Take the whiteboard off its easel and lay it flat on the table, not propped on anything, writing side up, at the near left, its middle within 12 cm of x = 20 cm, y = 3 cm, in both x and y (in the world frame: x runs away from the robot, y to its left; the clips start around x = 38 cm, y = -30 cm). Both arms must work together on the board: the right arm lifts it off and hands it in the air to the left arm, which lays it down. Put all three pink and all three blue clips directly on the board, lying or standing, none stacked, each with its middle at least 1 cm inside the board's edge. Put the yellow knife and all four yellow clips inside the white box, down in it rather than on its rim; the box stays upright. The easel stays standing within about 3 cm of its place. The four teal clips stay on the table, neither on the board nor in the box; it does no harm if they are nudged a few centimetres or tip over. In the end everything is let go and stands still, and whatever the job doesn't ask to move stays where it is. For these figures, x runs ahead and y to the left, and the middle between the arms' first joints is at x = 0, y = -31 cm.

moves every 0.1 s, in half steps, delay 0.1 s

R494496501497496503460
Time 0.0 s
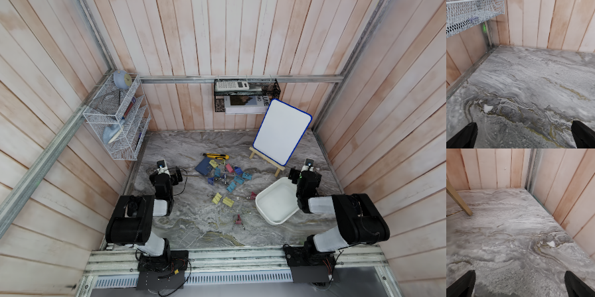C551 R603698377538531587592487464095 L424699377476531592597499526094

R487490501497490508460
R477454508497478519472
R469416518502470528492
R466370531506460539500
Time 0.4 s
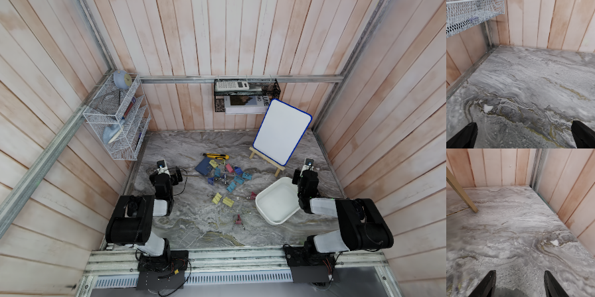C551 R602695377532534588595490469051 L424699377476531592597499526094

R457354532505452546500
R454356525500448548500
R450362516496444550500
R450358505497442547500
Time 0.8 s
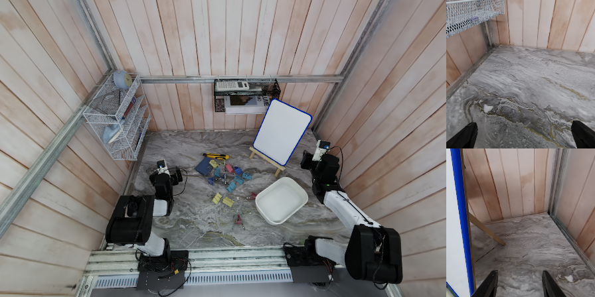C551 R600666384510527596599511487049 L424699377476531592597499526094

R452348495501444546500
R460348489506450537500
R466356487509458529500
R469428514506470519500
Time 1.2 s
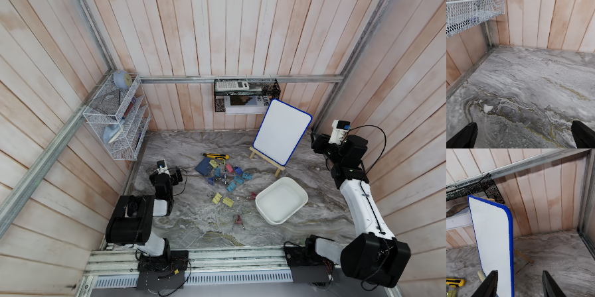C551 R598638385484518597595528510049 L424699377476531592597499526094

R472494539502480514500
R474548545494488511500
R476558539493492508500
R480532520497494503500
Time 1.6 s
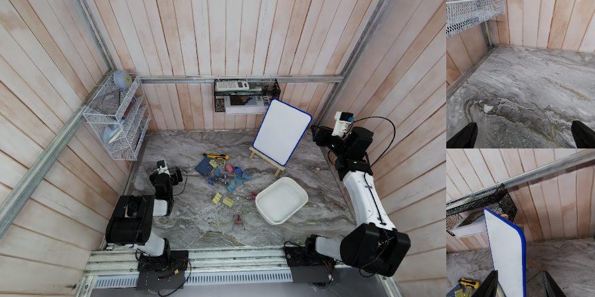C551 R596636390475517595592534518049 L424699377476531592597499526094

R489504509
R493490503
R495492502
R495494502
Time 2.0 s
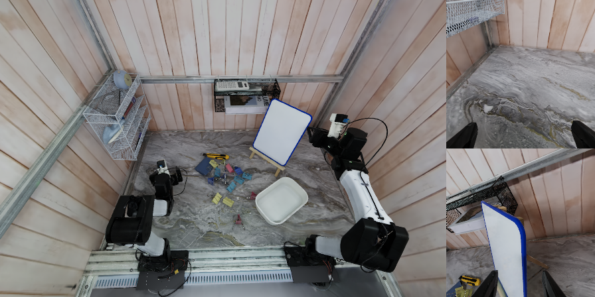C551 R595639392474518595592535519049 L424699377476531592597499526094

R495496502
R494498501
hold
hold
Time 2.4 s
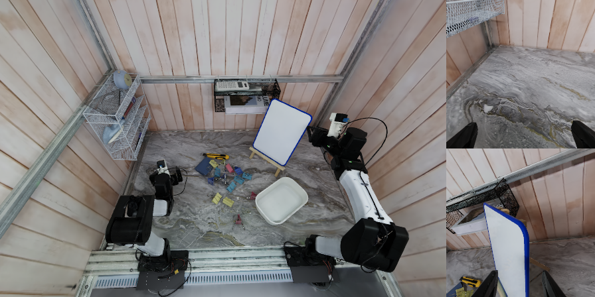C551 R594638392473516595592535520049 L424699377476531592597499526094

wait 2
R501502508
R500502515500502500500
R497502532
R493500543503504501500
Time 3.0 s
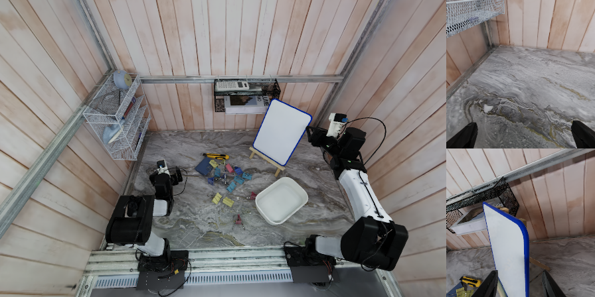C551 R593640393473517595591536520049 L424699377476531592597499526094

R491492552504504500500
R491484552506506499500
R494476545508504499500
R497476532508504499500
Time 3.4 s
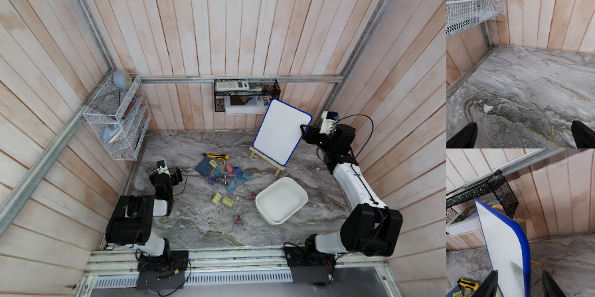C551 R591644401473520594591537519049 L424699377476531592597499526094

R502476519507502497500
R504476509507502497500
R497474497507498490483
R490472487506494484483
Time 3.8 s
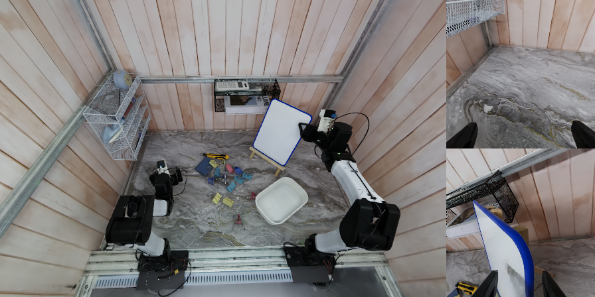C551 R590644403473519594591537519045 L424699377476531592597499526094

R477470469504486470490
R467468451503480457500
R459462437501474449500
R454462433500470445500
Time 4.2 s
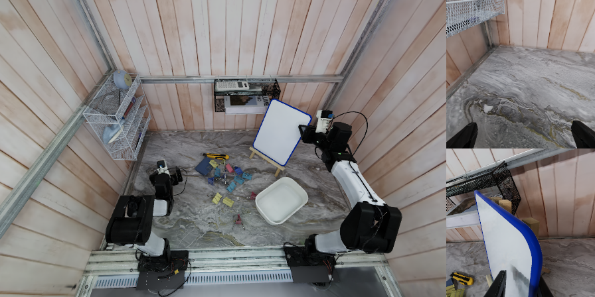C551 R587644400471524593594526523032 L424699377476531592597499526094

R453472434497468444500
R452484436492470442500
R450494437486470440500
R451496439482472440500
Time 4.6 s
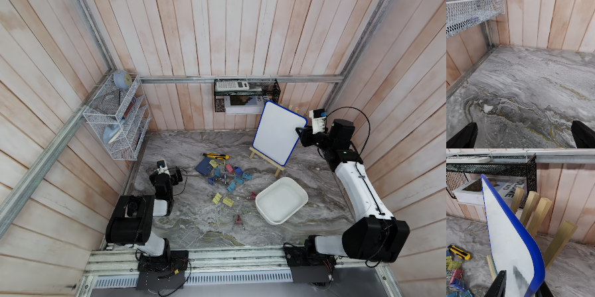C551 R580639392465533587593503537032 L424699377476531592597499526094

R459498442479476439500
R465502446477478438500
R470514448473482440500
R473528449467486440500
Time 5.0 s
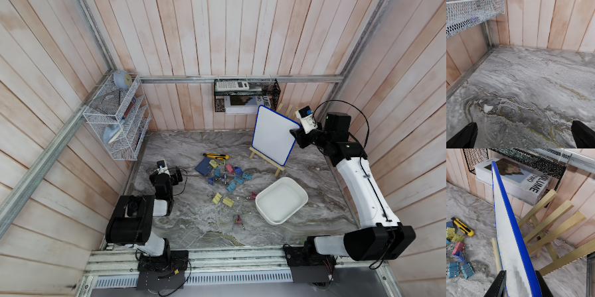C551 R570634386464547580584480550032 L424699377476531592597499526094

R475538443463490442493
R477538438464494444493
R481538434465496446493
R487536431466500449500
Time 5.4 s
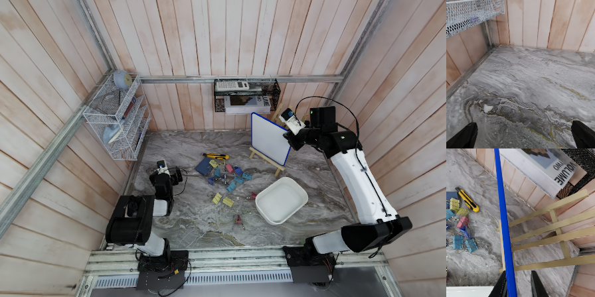C551 R561636379471565570573467560025 L424699377476531592597499526094

R488534435468502453495
R488532440470504457500
R490524454476504467500
R492516468481504478500
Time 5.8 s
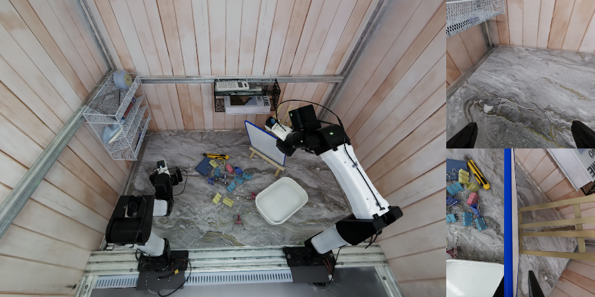C551 R553639371482578560562462568020 L424699377476531592597499526094

R506510480489506485500
R513504485493506490500
R517502488495506494500
R516500491496504495500
